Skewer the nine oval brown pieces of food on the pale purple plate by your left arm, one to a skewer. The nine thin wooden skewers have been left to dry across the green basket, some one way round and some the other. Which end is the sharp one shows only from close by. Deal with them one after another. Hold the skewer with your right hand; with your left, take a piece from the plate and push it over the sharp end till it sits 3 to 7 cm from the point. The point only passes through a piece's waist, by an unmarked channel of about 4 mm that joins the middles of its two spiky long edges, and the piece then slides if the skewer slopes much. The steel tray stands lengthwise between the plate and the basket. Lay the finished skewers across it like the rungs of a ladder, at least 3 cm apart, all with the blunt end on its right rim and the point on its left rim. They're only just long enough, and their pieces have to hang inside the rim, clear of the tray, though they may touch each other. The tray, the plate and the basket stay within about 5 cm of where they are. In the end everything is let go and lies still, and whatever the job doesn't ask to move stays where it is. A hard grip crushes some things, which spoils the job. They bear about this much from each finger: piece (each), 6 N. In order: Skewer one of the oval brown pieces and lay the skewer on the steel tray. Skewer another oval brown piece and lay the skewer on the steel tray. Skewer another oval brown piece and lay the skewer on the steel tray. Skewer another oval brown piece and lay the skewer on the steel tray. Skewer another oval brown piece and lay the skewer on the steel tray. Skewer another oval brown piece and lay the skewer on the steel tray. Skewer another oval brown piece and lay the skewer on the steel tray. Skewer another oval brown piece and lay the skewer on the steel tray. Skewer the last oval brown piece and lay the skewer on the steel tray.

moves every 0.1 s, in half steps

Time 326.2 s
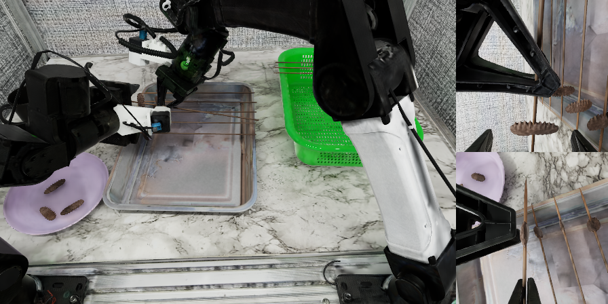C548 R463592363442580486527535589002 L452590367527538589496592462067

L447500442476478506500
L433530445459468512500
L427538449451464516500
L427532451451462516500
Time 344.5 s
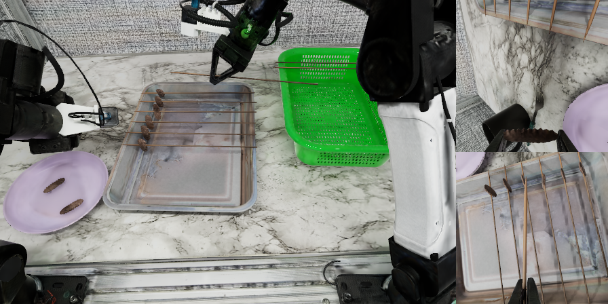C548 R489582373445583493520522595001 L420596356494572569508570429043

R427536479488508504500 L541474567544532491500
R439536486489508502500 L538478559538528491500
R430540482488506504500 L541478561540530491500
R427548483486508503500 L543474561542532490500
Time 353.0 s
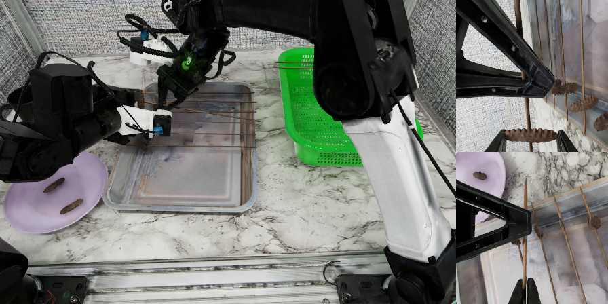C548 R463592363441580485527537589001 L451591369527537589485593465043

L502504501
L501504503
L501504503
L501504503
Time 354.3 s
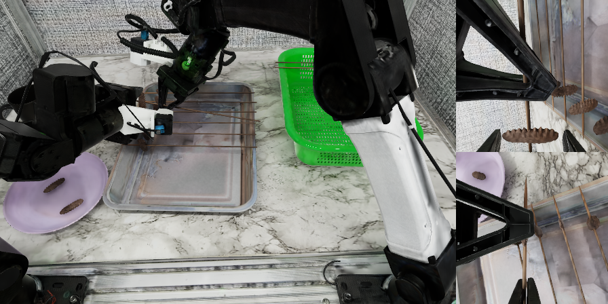C548 R463593363441580486528536589001 L452591369526538589487593464060

L498500499500500500515
hold
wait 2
L490492477
L481484454497498501500
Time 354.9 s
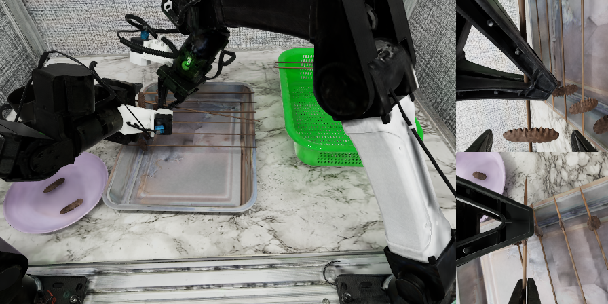C548 R463593363441580485527537589001 L451590368526537589488593465067

L459486439485490505500
L444504434469484510500
L427530438452476514500
L420540440442472517500
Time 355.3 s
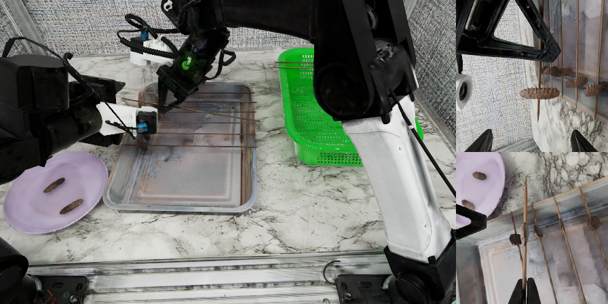C548 R463593363441580485527537589001 L446585360522544587490590457067

L416540440440468516500
L413540437441466514500
L418542435440464512500
L420538434441464508500
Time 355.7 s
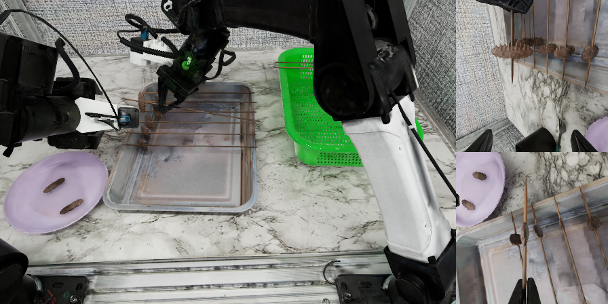C548 R463593363441580485527537589001 L437586354509562578493579438067

L426534436445462505500
L430532437445460503500
L439532436446460501500
L442528438449460500500
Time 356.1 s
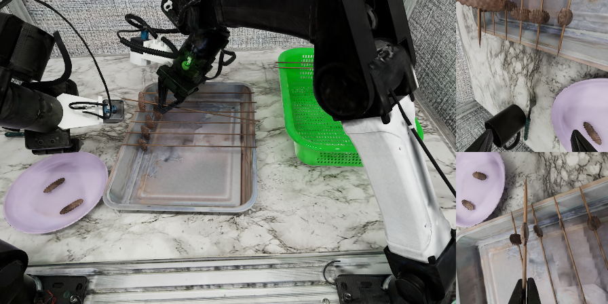C548 R463593363441580485527537589001 L427588348495580560508560421067

L444526438450460496500
L447524437453460495500
R498504489507496498500 L452522439452460492500
R498508478514492497500 L461520438453462489500
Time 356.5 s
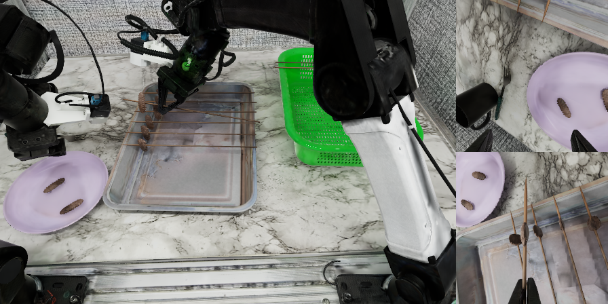C548 R463593363441580485527537589001 L420590343487589544525546415067

R494514459524484494500 L463520439454460485500
R491500450536478494500 L466518438455460483500
R488486448548472499500 L468516437456462481500
R486484452555472502500 L472514438457462479500
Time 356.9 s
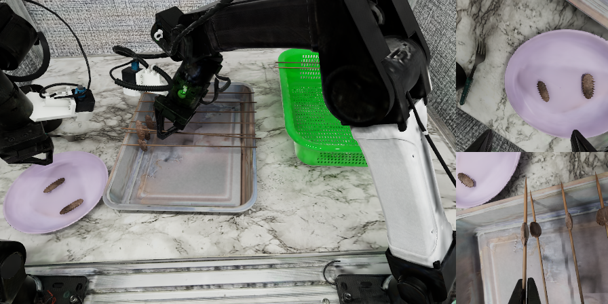C548 R463601353447584484519530593001 L413592338486596524546528416067

R487496465554474503500 L477514438460464476500
R488510476550478504500 L480512439461466474500
R490502498539486504500 L491508450469478480500
R491506512530494505500 L498504454475484482500
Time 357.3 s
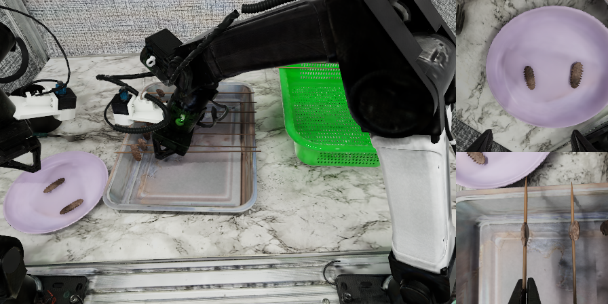C548 R462606343450586491506513599001 L408593333492599509564512424067

R490502520525498507500 L502502460478488485500
R494506515521498506500 L500502461480486486500
R494498511518498505500 L502502467481490488500
R491494512515500506500 L505500470485494490500
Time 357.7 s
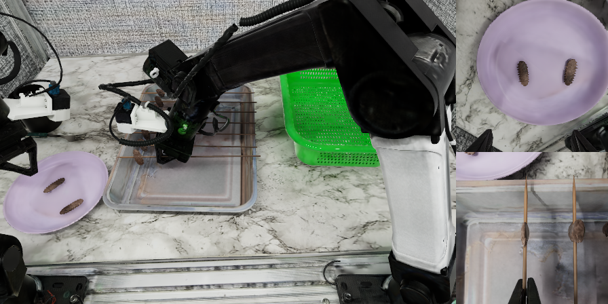C548 R462611344449586495504508600001 L407594331497600503569505428067

R492494510513500505500 L506498472486498492500
R495498509512502502500 L505498474488498493500
R497502507510502502500 L505498474488500493500
R497504507508502501500 L505498474488500493500
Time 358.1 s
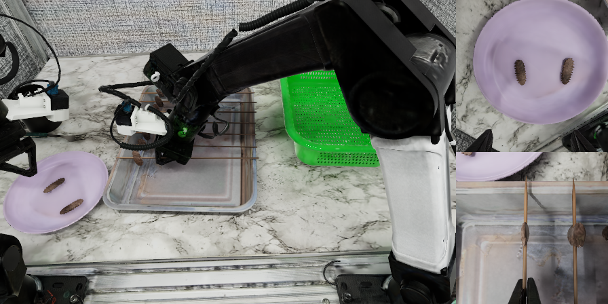C548 R462612344447585497503506600001 L407594330498600501570502429067

R499508508508502501500 L506498479489500496500
R499504508507502498500 L506500485493502497500
R500504506507502498500 L504500491
R500502506507502498500 L501500496
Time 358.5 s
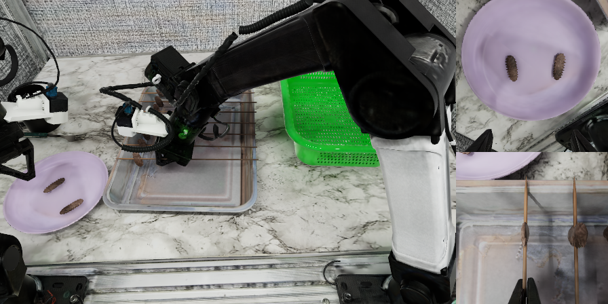C548 R461613345447585498503505600001 L408594328500600497570498429067

R500502506507502498500
R500502506505502498500
R500502504505502498500
R500500504
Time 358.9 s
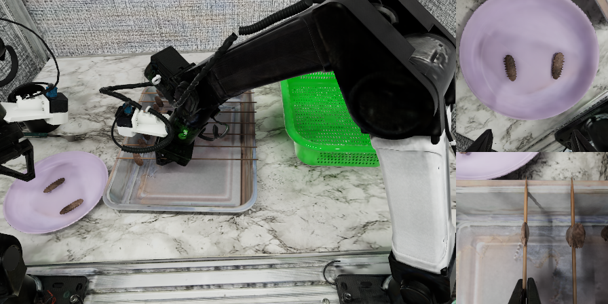C548 R461613345447585499504504600001 L408594328500600497570498429067

hold
hold
hold
hold
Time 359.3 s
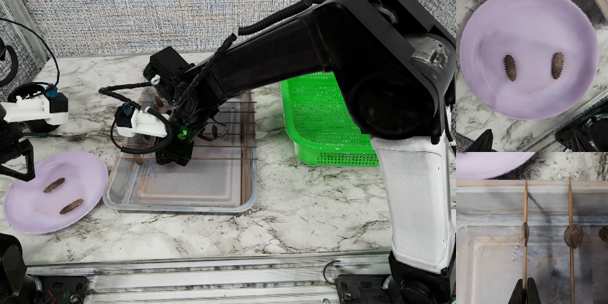C548 R461613345447585500504502600001 L408594328500600497570498428067

hold
R500502500
R500504500
R500504500500500500525
R501504498500500500525
R501504498500500500515
R500502500
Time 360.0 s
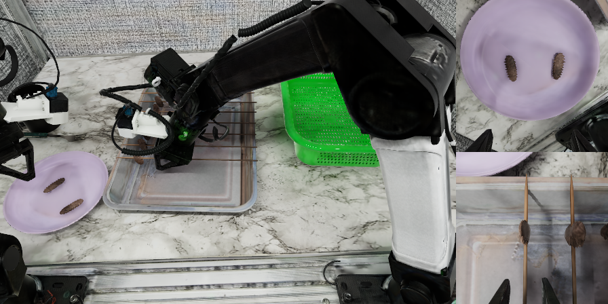C548 R462614345448585500504502600026 L408594328500600497570498428067

hold
hold
R497476501502500505500 L500500500500476500488
R497454501505500508500 L500500500500454500488
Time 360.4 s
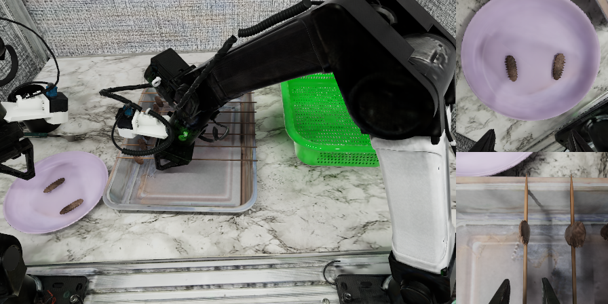C548 R462614345447585500504502600026 L408594328500600497572498431060

R495426502510500514500 L500500500500426500492
R492396503511500521500 L500500500499406502500
R492396503511500521500 L500500500499410502500
R515408516509500516500 L501500498500418500500
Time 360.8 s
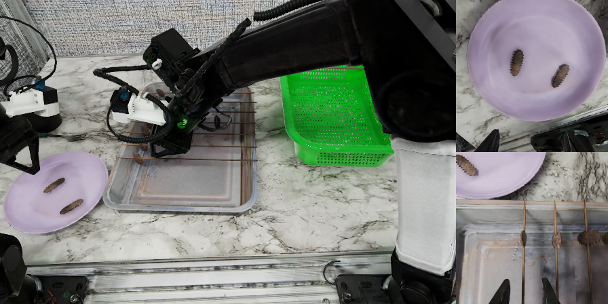C548 R461603346441581505504497600026 L408594328500600497592499462055

R538424529507500511500 L499500497500428500500
R552434532503498508500 L501500498500436500500
R567438544 L500502500500450500500
R571442544501498503500 L499506502500460500500
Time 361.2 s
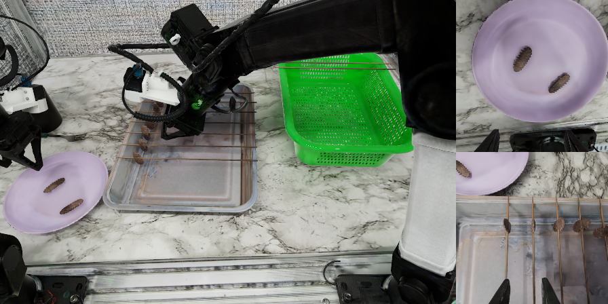C548 R468596352440580508506494600026 L408594328500600498599499488055

R569446539 L499508502500470500500
R571446540502494501500 L499512504500470500500
R572444540502494501500 L498516506500468500500
R571444540503494503500 L498518506500468500500
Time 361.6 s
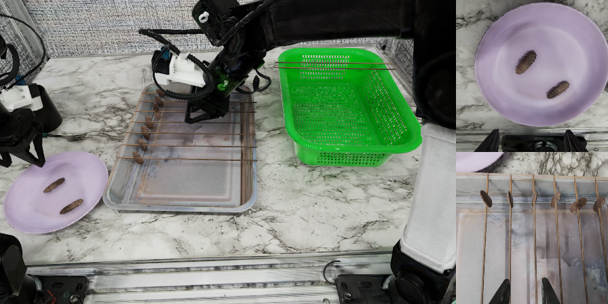C548 R479593360442581509507494600026 L408594330500600499600500500055

R571446538501494503500 L496524505497464501500
R572448536502494501500 L497528503497460501500
R570448535502494501500 L497530503496460500500
R572454536500494500500 L495532502496458500500
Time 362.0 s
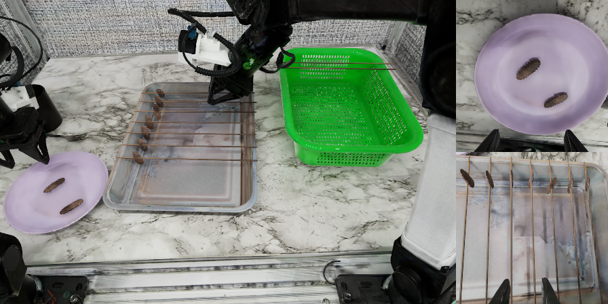C548 R491587368443582511508492599026 L408597332500600500599500516055

R575460535498494499500 L494530504496458500500
R573468532496494499500 L495530502497458501500
R573480532494494498500 L495530502497456501500
R575492533491494496500 L496532500497456501500
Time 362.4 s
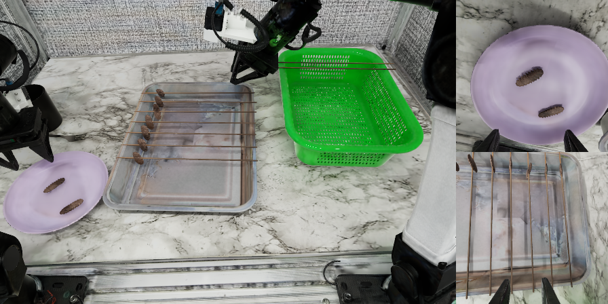C548 R502582376444582514508489599026 L408599334500600500595500533055

R572496531491494496500 L493532502496456500500
R573496532492494499500 L493534502496456500500
R574496530492494499500 L493532502496456500500
R572496529492494499500 L494532500497456501500
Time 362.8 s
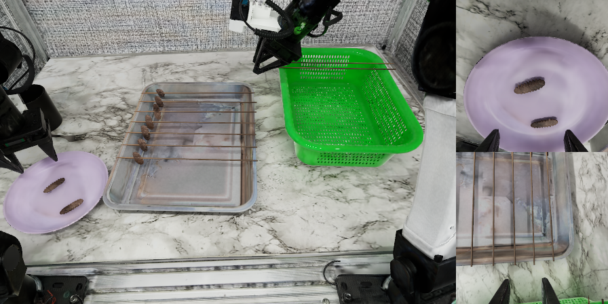C548 R514581385447584514508488599026 L407603336500600500587500549055

R573502532494496500495 L494534500497458501500
R572508531493496502495 L494536500497458501500
R570510529493496502495 L494538500496458500500
R571516533493496502500 L495540496496462500500
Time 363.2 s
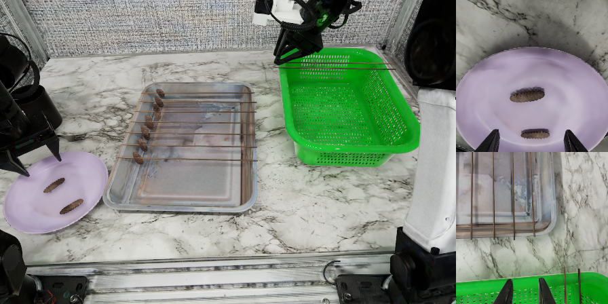C548 R526582393449585515508487599020 L407607338500600500577500563055

R570520531495496502500 L496544494496466500500
R566522529494496504500 L495544492497472501500
R565526527494496504500 L495542490497478501500
R557526526495496507500 L495536490497482501500
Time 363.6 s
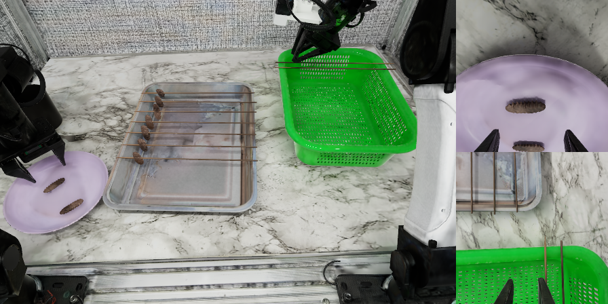C548 R537586400450585516508486599019 L407612339500600500570500571055

R548526520495496507500 L495530490497486501500
R540522513495496507500 L495526490497488501500
R524512505495496507500 L496522488496490500500
R518508503495496507500 L497522486496492500500
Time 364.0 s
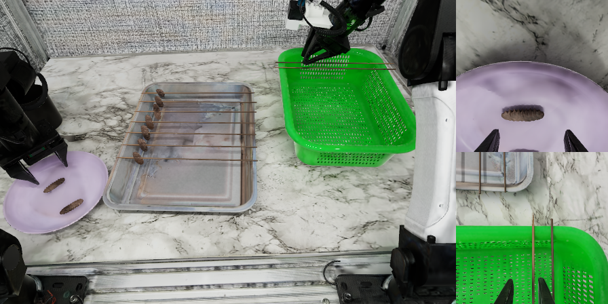C548 R543589404451585517507485599019 L407613339500600501568499573055

R516506502495498509500 L497522484494492500500
R518508503495498509500 L496522481494494500500
R520512499493500508500 L496522481493494502500
R520512499493500508500 L496520481493494502500
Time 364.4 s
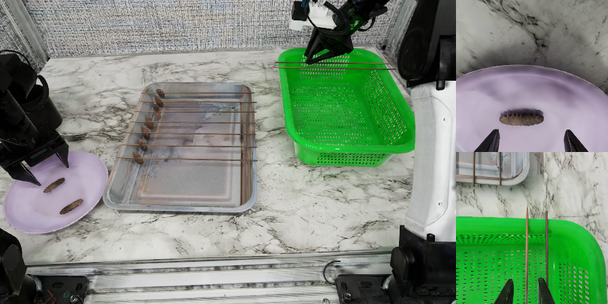C548 R546590406450585517506484598019 L407615340501600501568499574055

R515510499493500508500 L496520481493494502500
R515508501493500508500 L498520482494494500500
R513508499493500508500 L499520480494494500500
R511506493493500508500 L499518480494494500500
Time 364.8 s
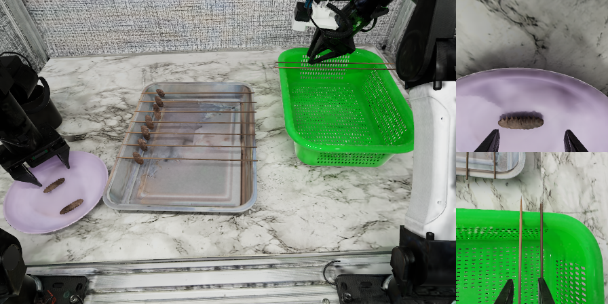C548 R548591408450585518506483598019 L407616340501600501568499574055

R506504489491500507500 L497516480493494502500
R504502489491500507500 L497514480493494502500
R504502491491500507500 L497514480493494502500
R502504488491500507500 L498512482496496500500
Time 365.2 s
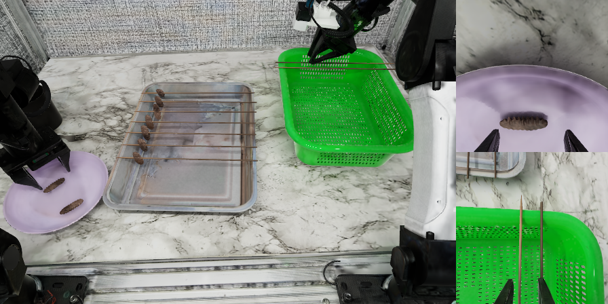C548 R548591408450585517506484599019 L407617338501600500567500575055

R502504490493500508500 L497506490
R501504492493500506500 L497502497
R500502496
hold
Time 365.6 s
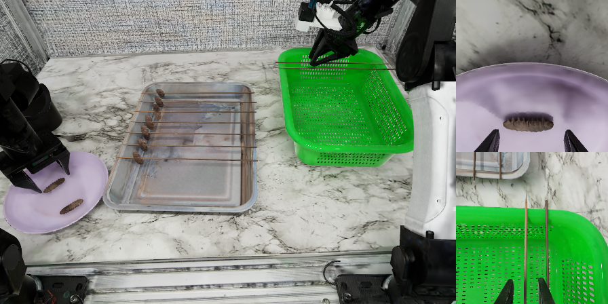C548 R549592406447584514507488599019 L407618337501600499566500575055

hold
hold
R499496502
R501496503
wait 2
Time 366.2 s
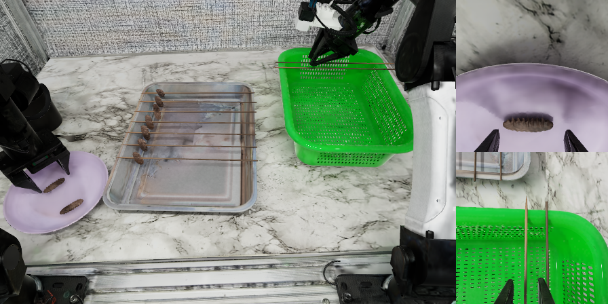C548 R548592406447584514507487599019 L407618337501600499566500575055

hold
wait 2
R502512501 L497506497
R504524501 L496512494
R506532502 L496516494
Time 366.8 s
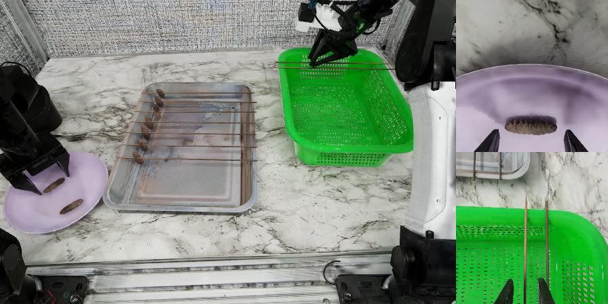C548 R548593406447584514506488599019 L406619336501600498565501576055

R505538504 L496514499
R505532508 L497514503
R505530510 L497514503
R503522508 L499512502
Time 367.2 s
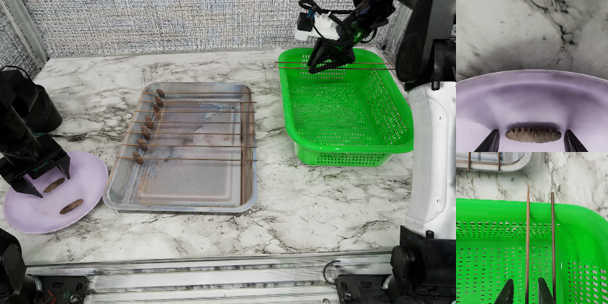C548 R549598407447584513506488599019 L406621336501600500565500576055

R502514505 L499508502
R503510503 L499506502497502501495
R504508501 L500506500497502501495
R502508501 L501506498
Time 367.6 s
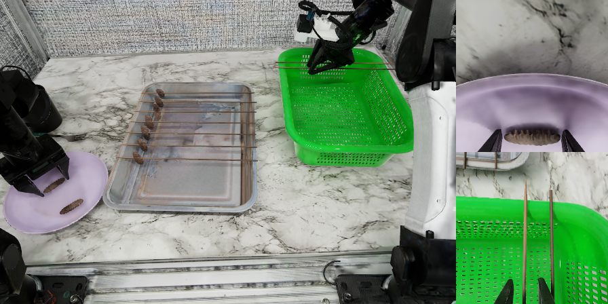C548 R549598407447584514506487599019 L406621337501600500565499576051

R503508499 L501506498
R503506499 L501506498
L501504498
R499496502503502499495 L501502498498502499493
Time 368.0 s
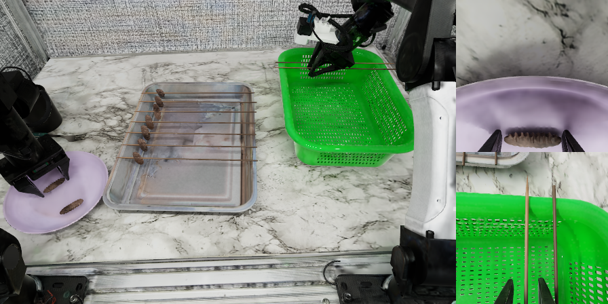C548 R549600407447584514507488599018 L406621337500600500565500576050

R499496502503500499495 L501502498498502499493
R498494499502500501492 L501502498498502499495
R499488502503500499493 L501502496
R499488502503500499495 L501502496
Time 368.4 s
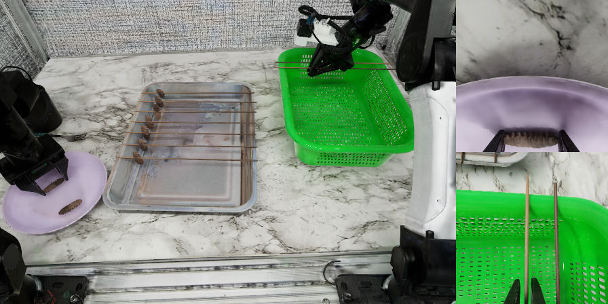C548 R549601407447584514507488599006 L406621337500600500565500576045

R500488500503500499495 L501502496
R500488500503500499495 L501502496
R500488500 L501502496
R500490500 L501502496
R500490500 L501502496
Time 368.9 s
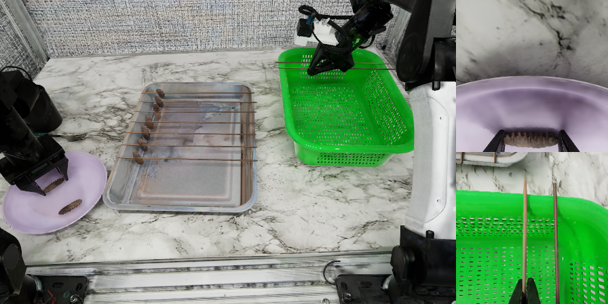C548 R549601407447584514507488599001 L406621337500600500565500576045

R498486499503500499506 L500498496
R499484497 L500492496
R500478496 L501482496
R500472496 L501470496
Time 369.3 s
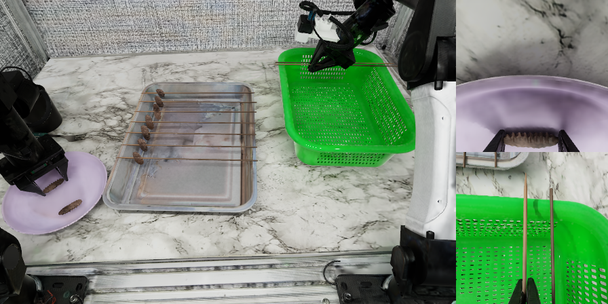C548 R549598407447584515507486599001 L406621337500600500565500576045

R498470495 L501464498
R498472493 L500460506
R499488491 L499466508
R499496491 L500472506
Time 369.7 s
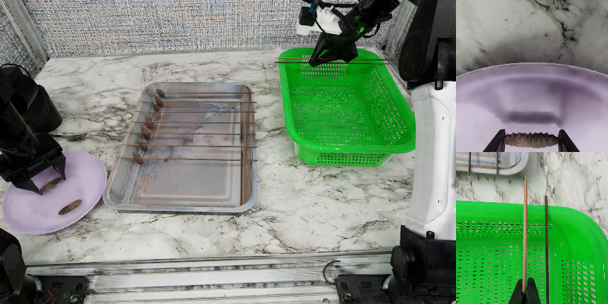C548 R549594407447583516507485599001 L406619336501600496566502575045

R500498496 L500476506
L499478508
L498478510506500500500
L498478512506500500500
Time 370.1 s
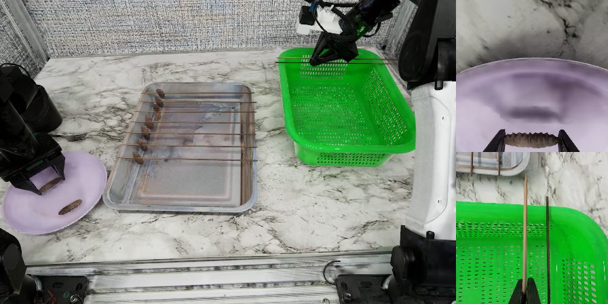C548 R549594407447584515507486599001 L406618335501600496566502575045

L498482510506500500500
L500490506
R500504500
R502506501
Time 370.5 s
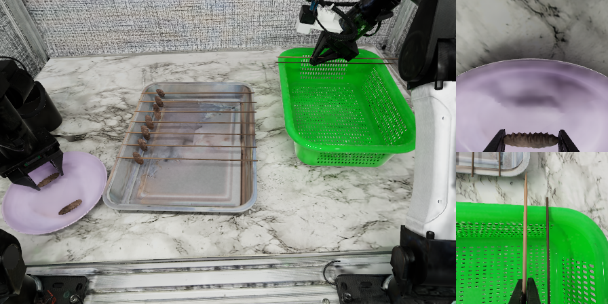C548 R549593406447584515507486599001 L406616336501600499566501575045

R502506501
R502506501
R500506500
R500504500
R500504500
R500504500
R500504500
R500504500
R500504500
R500504500
R500504500
R500504500
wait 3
R500494496 L502500501500522500500
R499482491 L502500501500546500500
R498468482 L500500500500580500500
